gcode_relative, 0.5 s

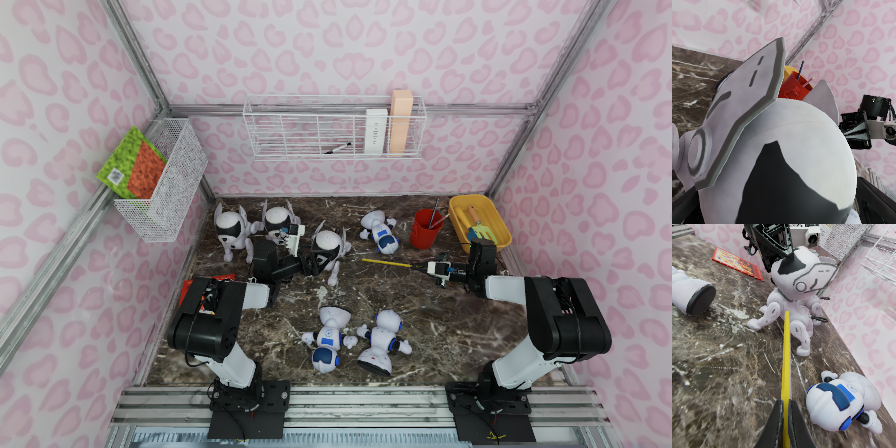R 317 -152 126, 26 95 -19, 86 -14 49, 6. L 354 125 149, 51 -84 -16, -59 -48 64, 97. Camera -116 70 884, 62 2 -79, 1 -100 -1

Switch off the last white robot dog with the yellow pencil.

T1 G91 G1 X0.0 Y0.0 Z0.0 A0.0 B0.0 C0.0 S0.0
T2 G91 G1 X-14.1 Y21.6 Z2.8 A-0.3 B0.3 C-0.7 S96.8
